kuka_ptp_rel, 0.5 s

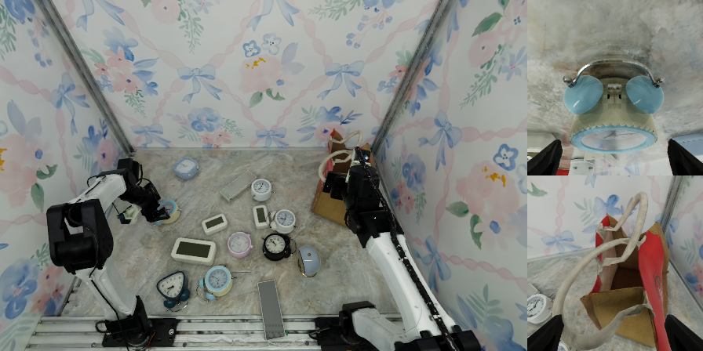R joints 7 62 57 -23 14 12, 360 -300 279, 88 -12 -45, -18 -98 -8, 92. L joints 11 109 79 -50 19 -114, 392 324 62, 21 -30 -93, 84 55 2, 92. Camera -115 -43 877, 63 -1 -78, -1 -100 1

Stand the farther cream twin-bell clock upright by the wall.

L: PTP_REL {A1 -0.07, A2 0.78, A3 -2.50, A4 3.42, A5 -0.07, A6 -0.05}
